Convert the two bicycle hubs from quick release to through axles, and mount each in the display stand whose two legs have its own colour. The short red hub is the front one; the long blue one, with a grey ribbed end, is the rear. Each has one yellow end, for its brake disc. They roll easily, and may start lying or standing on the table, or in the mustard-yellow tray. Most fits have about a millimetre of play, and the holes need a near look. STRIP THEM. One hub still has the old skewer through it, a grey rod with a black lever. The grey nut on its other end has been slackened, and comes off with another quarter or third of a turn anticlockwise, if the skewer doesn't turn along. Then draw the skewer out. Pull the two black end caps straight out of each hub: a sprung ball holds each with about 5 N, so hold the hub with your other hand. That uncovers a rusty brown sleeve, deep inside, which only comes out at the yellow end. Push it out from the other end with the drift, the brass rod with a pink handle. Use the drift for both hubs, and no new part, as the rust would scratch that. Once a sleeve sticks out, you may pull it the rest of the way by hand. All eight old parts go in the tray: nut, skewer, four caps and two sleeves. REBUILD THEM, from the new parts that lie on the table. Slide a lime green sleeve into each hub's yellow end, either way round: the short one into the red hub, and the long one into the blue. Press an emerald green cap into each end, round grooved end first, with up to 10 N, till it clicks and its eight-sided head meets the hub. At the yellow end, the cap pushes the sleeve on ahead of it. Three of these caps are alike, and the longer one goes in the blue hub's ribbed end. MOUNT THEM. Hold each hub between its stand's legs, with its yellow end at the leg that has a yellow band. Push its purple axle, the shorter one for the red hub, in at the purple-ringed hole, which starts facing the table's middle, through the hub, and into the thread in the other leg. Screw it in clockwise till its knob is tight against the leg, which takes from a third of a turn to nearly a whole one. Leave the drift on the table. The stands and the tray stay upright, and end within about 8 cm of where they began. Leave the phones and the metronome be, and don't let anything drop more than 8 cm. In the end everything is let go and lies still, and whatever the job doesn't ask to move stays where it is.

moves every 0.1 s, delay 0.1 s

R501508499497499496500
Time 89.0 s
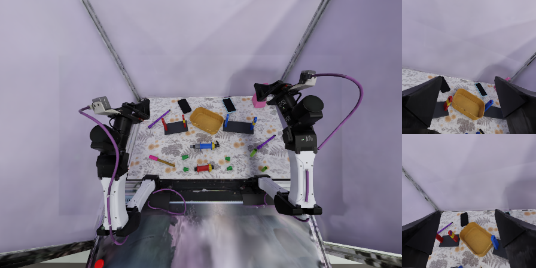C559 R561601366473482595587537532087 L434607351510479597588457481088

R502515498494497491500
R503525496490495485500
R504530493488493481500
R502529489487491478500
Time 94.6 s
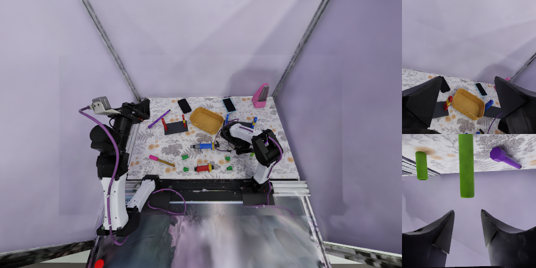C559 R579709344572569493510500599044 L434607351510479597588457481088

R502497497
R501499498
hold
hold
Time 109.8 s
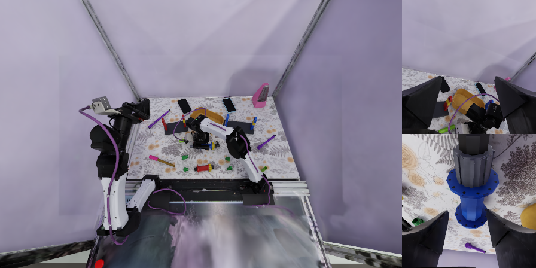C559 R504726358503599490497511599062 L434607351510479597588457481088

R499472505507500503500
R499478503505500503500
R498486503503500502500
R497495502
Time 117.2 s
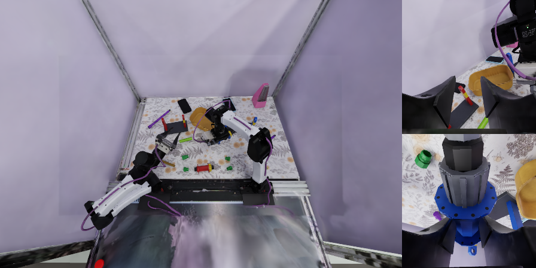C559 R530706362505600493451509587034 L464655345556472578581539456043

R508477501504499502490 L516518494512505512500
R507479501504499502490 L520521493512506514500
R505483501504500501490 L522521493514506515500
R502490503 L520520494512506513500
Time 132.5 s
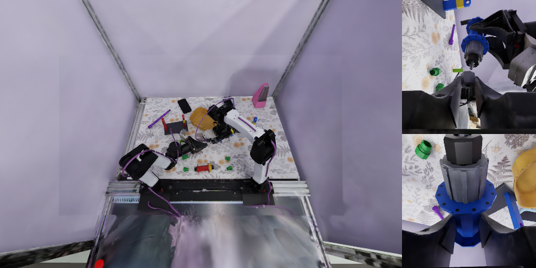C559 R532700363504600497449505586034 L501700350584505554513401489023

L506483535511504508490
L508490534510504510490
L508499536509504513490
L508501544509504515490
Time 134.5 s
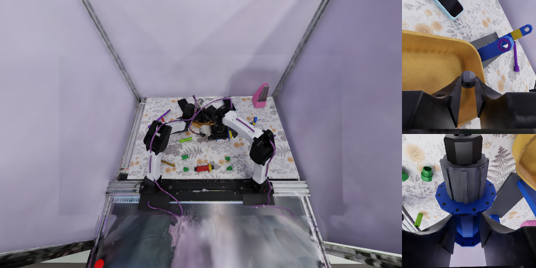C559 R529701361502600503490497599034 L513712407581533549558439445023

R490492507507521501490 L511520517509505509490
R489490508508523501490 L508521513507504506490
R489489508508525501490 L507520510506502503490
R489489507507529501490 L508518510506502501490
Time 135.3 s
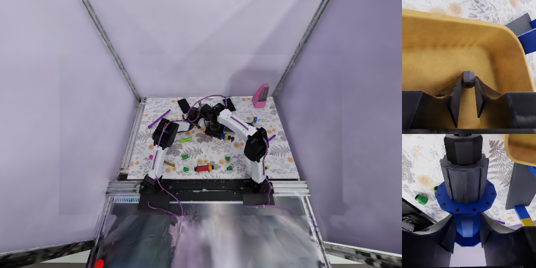C559 R524702363505600507534492594034 L514732411579541545561449439023

R494489501502532501490 L508489508505500497490
R494489501501532501490 L508489507505500497514
R494490499500532502490 L508490507504500498512
R494490499499532503490 L507490506504500498511
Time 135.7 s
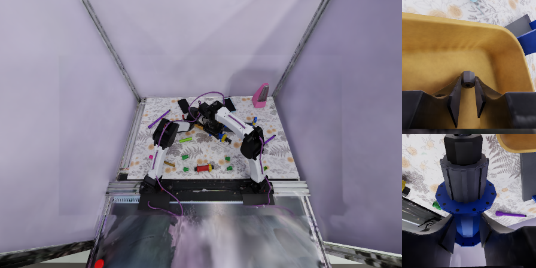C559 R521701363506600505558492581034 L514731412579540546561450438028

R494490499498532504490 L505492505
R494490499497532505490 L502495504
R493490499496532507490 L500497503
R492490498496532508490 L500499502
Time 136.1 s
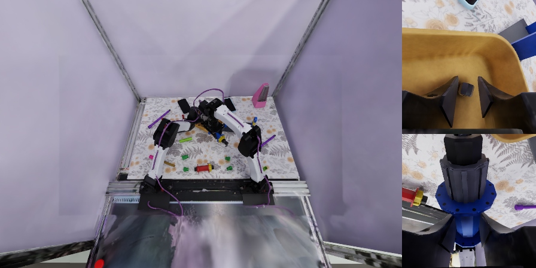C559 R520701363505600501578495563034 L516729413580537547560451437035

R491490497496531509490
R490490498496531510490
R488490498497531511490
R487490499498530513490
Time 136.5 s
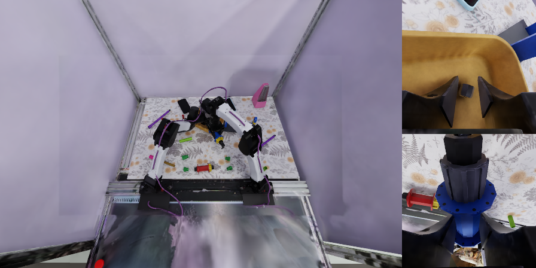C559 R518701362499600496592502540034 L516729413580537547560451437035

R487490500499530514490
R487487499500530515490
R486479501502530517490
R485475503505529519490
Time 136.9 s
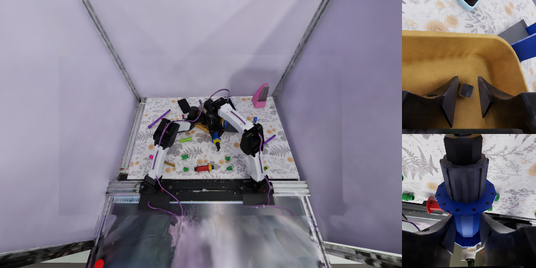C559 R517704362492599492599509514034 L516729413580537547560451437034

R484474504505529521490
R483476504506529521490
R481477506506528522490
R479478509508528522490
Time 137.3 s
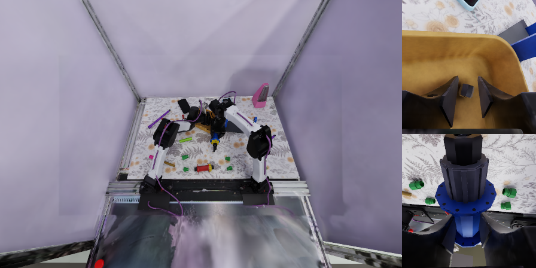C559 R516703360481598497598519489034 L516729413580537547560451437034

R478477511510527524490
R478476513511527524490
R477474514512527525490
R476472517514526525490
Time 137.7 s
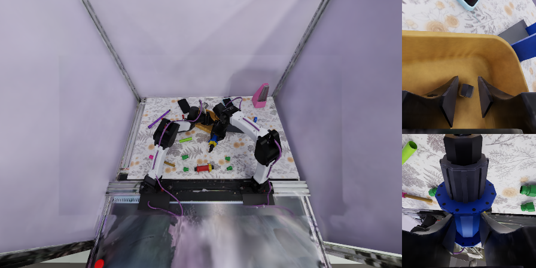C559 R514704358471595506590530467034 L516729413580537547560451437034

R475471519516526526490
R474470520517525526490
R474469522519525526490
R474467524521524525490
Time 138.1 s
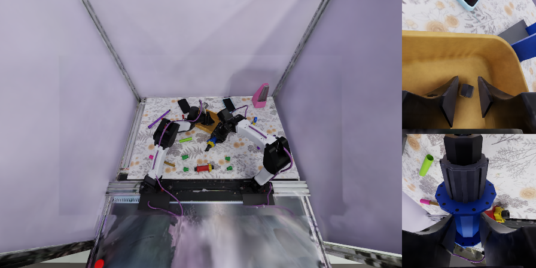C559 R513705358462590520575543450034 L516729413580537547560451437034

R474465526523524525490
R475463528525525525490
R475461530526525525490
R476458532528526525490
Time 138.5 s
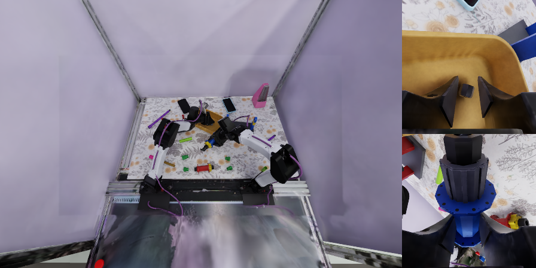C559 R511708357459583538559555442034 L516729413580537547560451437034

R476455534529526525490
R477452535531526525490
R479449536532526525490
R480447537534526525490
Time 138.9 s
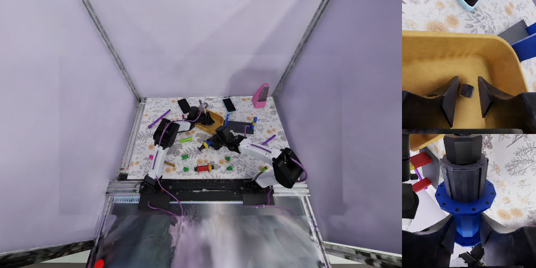C559 R508711358463574556545567441034 L516729413580537547560451437034

R481445538534526525490
R484443536530522524490
R485445535526519522490
R487451534523516520490
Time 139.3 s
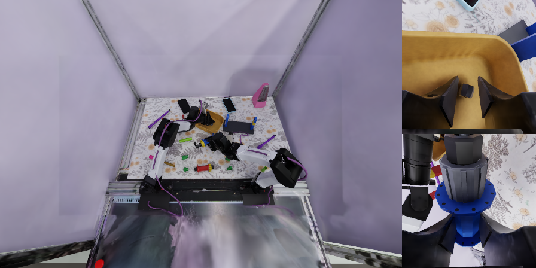C559 R505709361468559574531580449034 L516729413580537547560451437034

R489457531521515518490
R488461528520513518490
R490460523517511517490
R491458521516509517490
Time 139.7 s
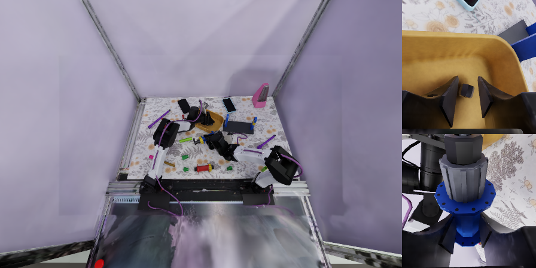C559 R503709365472552581525585454034 L516729413580537547560451437034

R492456518514507516490
R492457517514507516490
R492460515512506515490
R492460515512506515490
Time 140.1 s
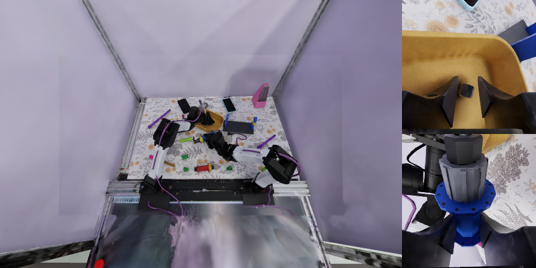C559 R503708367474549583522587456034 L516729413580537547560451437034

R492462513511505514490
R492465511510503513490
R491470509509502511490
R492474507507500509490
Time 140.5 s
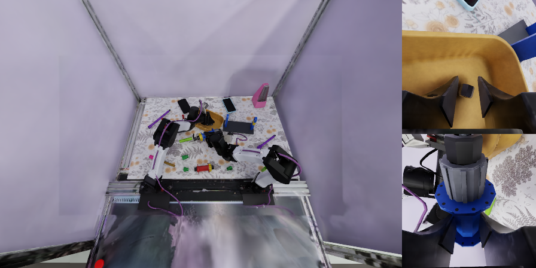C559 R503704369475543587516590459034 L516729413580537547560451437034

R493479505506500507490
R494484503504499505490
R495488502503499504490
R497492501
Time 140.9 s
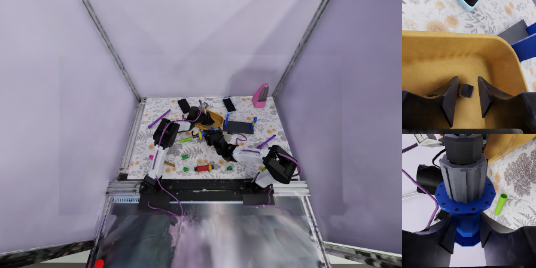C559 R502700370474538589511593464034 L516729413580537547560451437034

R498494500
R498496500
R499498500
R499498500
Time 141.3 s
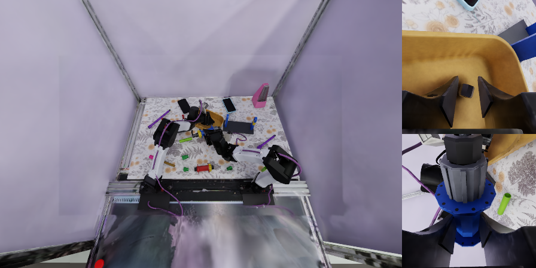C559 R501699370473536589509593465034 L516729413580537547560451437034

R499498500
R499498499
R499498499
R498498499
R499498500
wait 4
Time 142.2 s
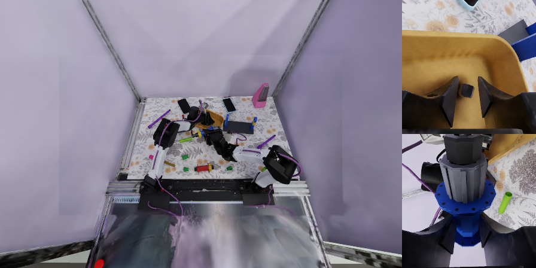C559 R501699370472536589509593465034 L516729413580537547560451437034

hold
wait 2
R506497502503498500490 L500489499
R512492505506497501490 L500479499
R519487507510494503490 L500465499
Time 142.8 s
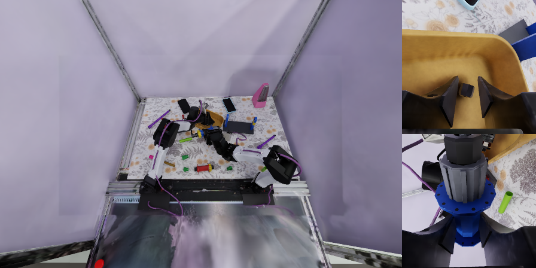C559 R501698370471535589509593466034 L516730413580538547560451437034

R526485509513493504490 L500449501
R530488508515491504490 L496435502502501498524
R528487506516488504490 L493427502503501498524
R524485504517486505490 L483430497499505497518
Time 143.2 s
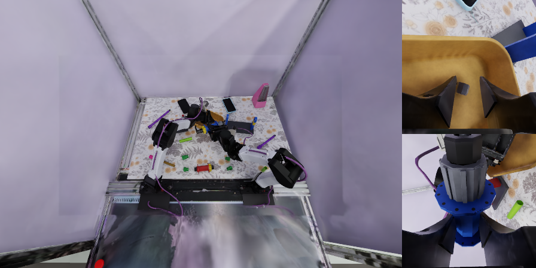C559 R509691375466524591506597477034 L516723413579540546561450439049

R520481501517485506490 L474440490494508498500
R516479499518484507490 L465450487490510499500
R514479497518484508490 L462456481488511499500
R515479496518484508490 L465458472487513499500
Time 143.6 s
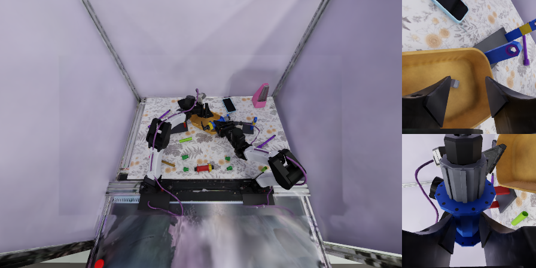C559 R518686380459510590503600491034 L510708414582541540557445439058

R515483495516484508490 L469458465487515498500
R513490495514485506490 L472456459487516497500
R511497494511485505490 L473455456486516496500
R508500492509486505490 L475458455486515496500
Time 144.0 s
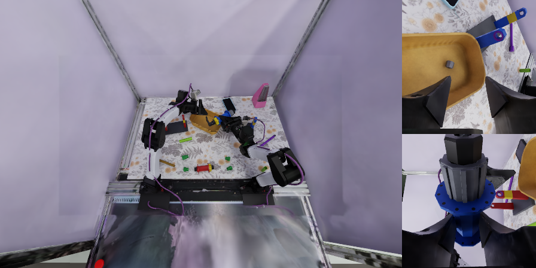C559 R525677383451491587495600507034 L501700409585545526551436443058

R503504490505489504490 L477458451486514495500
R499507489502491503490 L479460447485514495500
R497509489500493502490 L481461446485514494500
R498512492499495502490 L486459444485513493500
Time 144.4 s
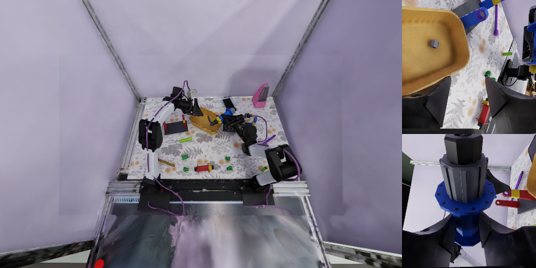C559 R526674383444483581491599514034 L494692399588546511545427448058

R500515494497497501490 L489460442485513493500
R501516496497498501490 L491461439484512492500
R502517497496499501490 L498462439485511492500
R502513498497500501490 L504464438486510491500
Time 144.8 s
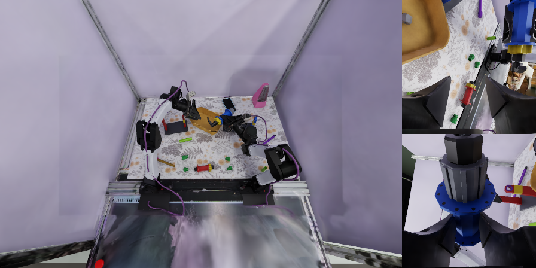C559 R525675381442482579490598514034 L492686387590544496538418456058

R501506499 L509468437486510491500
L508477448488508492500
R500496500 L516485453488507493500
R500498500 L519491460489506494500
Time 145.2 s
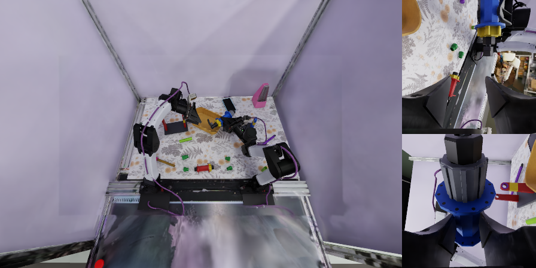C559 R526678381441484579489599512034 L493679374591539487531413461058

L521493462490505494500
L521490467493504494500
L514487475495503494500
L512488481497502494500
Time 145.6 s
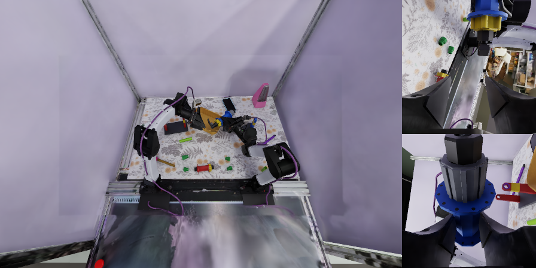C559 R526677381442483579489599513034 L500681366591537480529410468058

L510490485497502494500
L510494484497502495500
L510494484497502495500
L509493484498502496500
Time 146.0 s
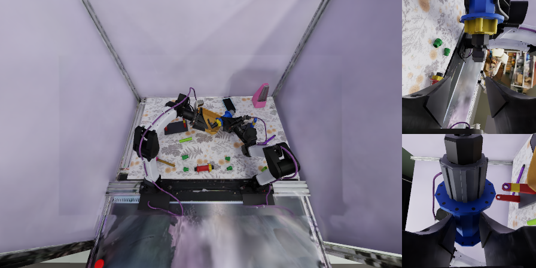C559 R526677381442483580489599513034 L504681364592535480528409470058

L508492485499502496500
L507492485499502496500
L505494486499502496500
L502495487499502497500
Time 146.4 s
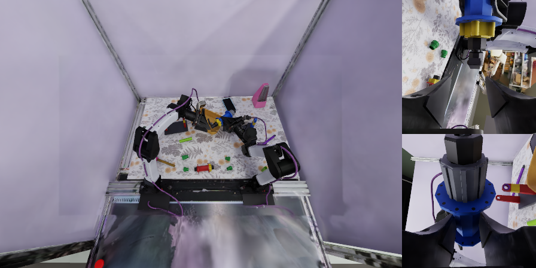C559 R526677381442483580489598513034 L506680363592533479527408471058

L500494488499502497500
L499494489500502497500
L498494488500502498500
L498495488499503498500
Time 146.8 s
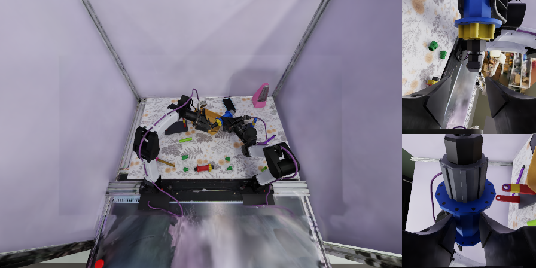C559 R526677381442483580489598513034 L507680363592533480526408471058

L498494489499503498500
L499495492499502498500
L499499494
L499501496
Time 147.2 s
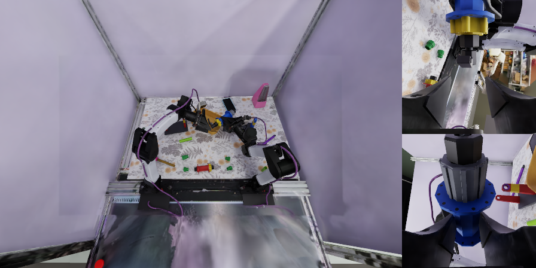C559 R526677381442483580489599513034 L507679360592531478524408470058

hold
hold
hold
hold
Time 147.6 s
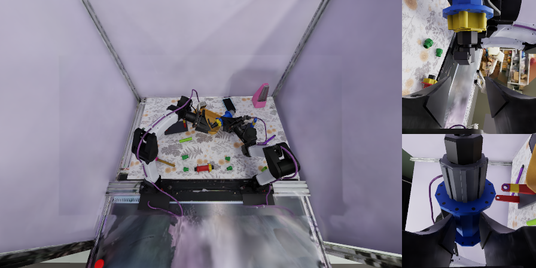C559 R526678381442483580489599512034 L507679360592531477524407471058

L504501503
L507500505
L512500509
L515499513
L514499515
L514501518
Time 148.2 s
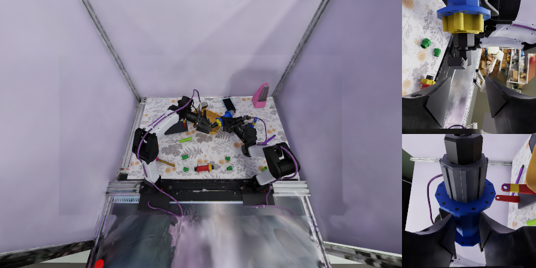C559 R526678381442483580489599512034 L509678359592530476523407471058

L512503518
L513503518
L512503517
L512503517
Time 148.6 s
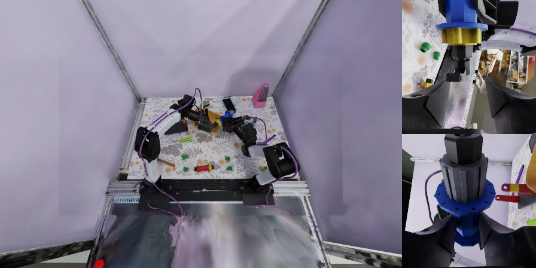C559 R526678381442483580489599512034 L511677361592530476523407472058

L512503517
L512504518502498501500
L510505516502498502500
L508505515502498502500
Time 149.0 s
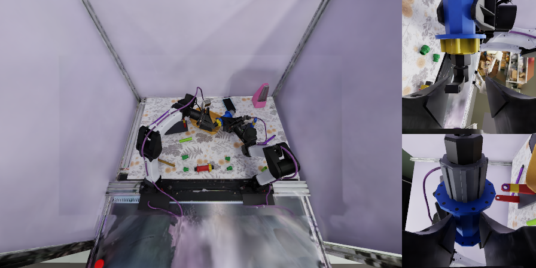C559 R526678381442483580489599512034 L513677362592529475522407471058

L506505513502498502500
L505506512501498502500
L505507511501497502500
L505507511501497502500
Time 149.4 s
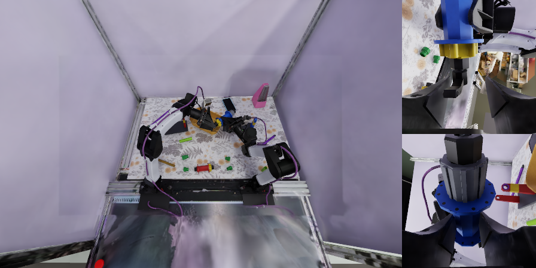C559 R526678381442483580489599512034 L514677363592529475522407471058

L504507510501498502500
L503504509
L502501506
hold
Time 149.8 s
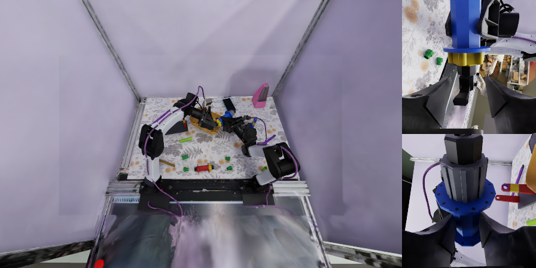C559 R526678381442483580489599512034 L515678366592531477524407471058

hold
hold
L499499499
L499499499
L499499499
L499499498
L499499499
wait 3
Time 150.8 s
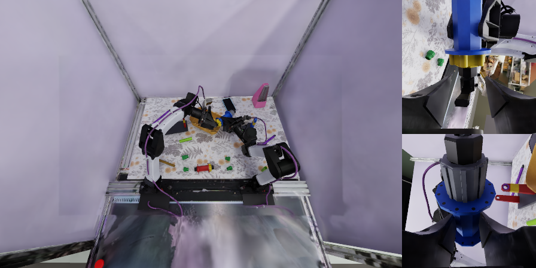C559 R526678381442483580489599512034 L515679366592531477524408470058

hold
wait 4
L500499499500500500460
L500499499500500500460
L500499499500500500460
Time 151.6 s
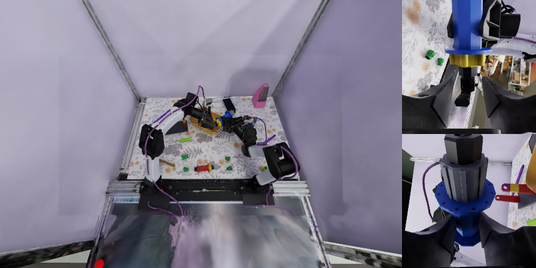C559 R526678381442483580489599512034 L515679366592531477524408470034

L500499499500500500480
L500499499500500500481
L500499499500500500481
hold
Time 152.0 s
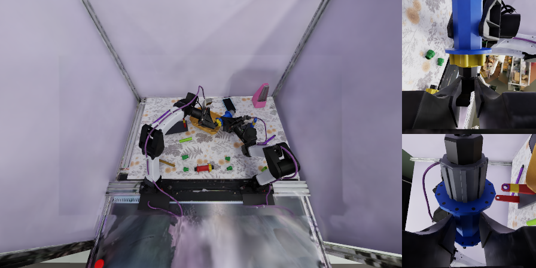C559 R526678381442483580489599512034 L515679366592532477524408470021

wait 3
L497499498
L495499497
L492499495
L490499493
L490499492
L490499491
L490500491
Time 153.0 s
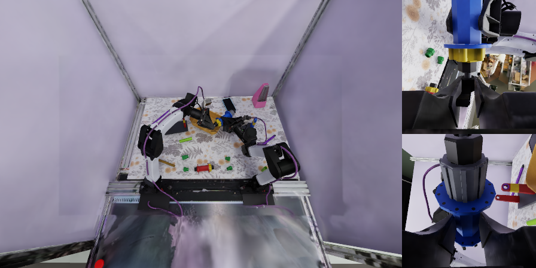C559 R526678381442483580489599513034 L514679365592532477525408470021

L490500491
L490500491
L490500491
L490500492
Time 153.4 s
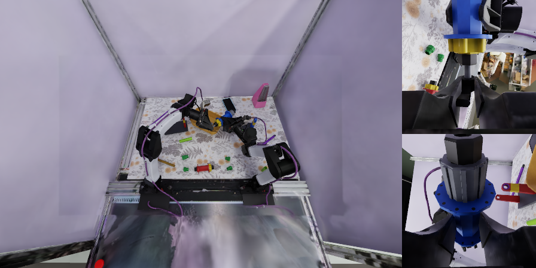C559 R526678381442483580489599513034 L512679363592533477525408470021

L490500491
L489499491
L490499491
L490499491
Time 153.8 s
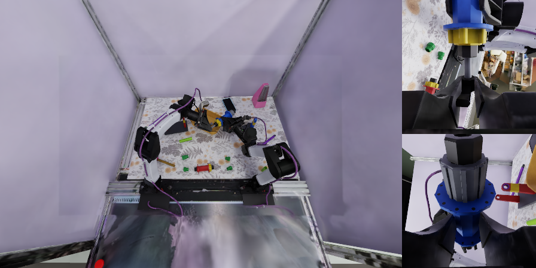C559 R526678381442483580489599513034 L510679361592533478526408470021

L489499491
L490499492
L489499491
L489499491
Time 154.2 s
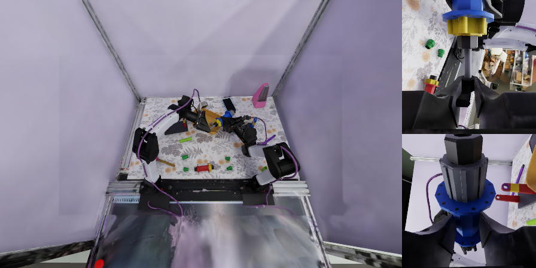C559 R526678381442483580489599513034 L508679360592533478526408469021

L489499491
L489499491
L489499491498501498490
L490499492498501498490
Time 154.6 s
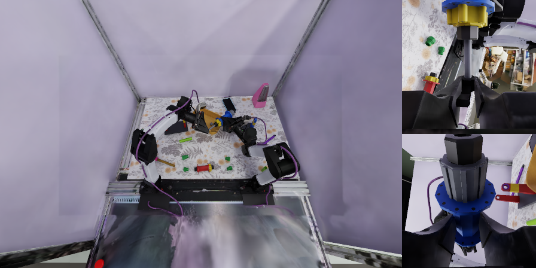C559 R526678381442483580489599513034 L506679358591534478526409469021

L489499491498501498490
L489499491498501497490
L489499492498501497490
L489499491498501497490
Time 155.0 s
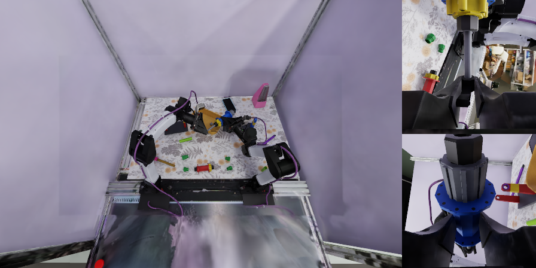C559 R526678381442483580489599513034 L504679356591534478527409469021

L489499492498501497490
L490499492498501497490
L490499491497501498490
L489499492497501498490
